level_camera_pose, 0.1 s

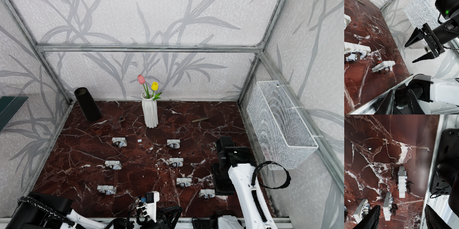R 189 715 236, -1 100 -1, -1 -1 -100, 63. L 25 714 147, 80 14 58, 43 -81 -40, 20. Camera 867, 1 76 64, 100 -1 0
R547679309499600499499499400063 L506679287580514558543419460020

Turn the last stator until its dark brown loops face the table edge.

done
